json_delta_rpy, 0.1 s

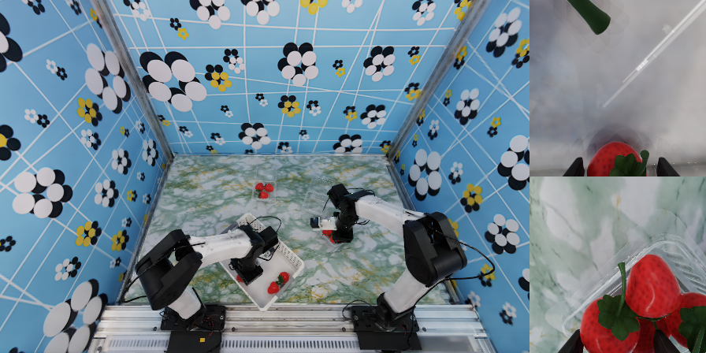R 272 -203 48, 1 -1 -100, 99 -16 1, 49. L 129 147 31, -10 12 -99, -77 -64 0, 51. Camera -117 71 885, 63 1 -77, 0 -100 -1

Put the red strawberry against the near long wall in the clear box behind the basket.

{"right": {"position": {"x": 0.4, "y": -0.3, "z": 0.1}, "grip": 0.52}, "left": {"grip": 0.48}}
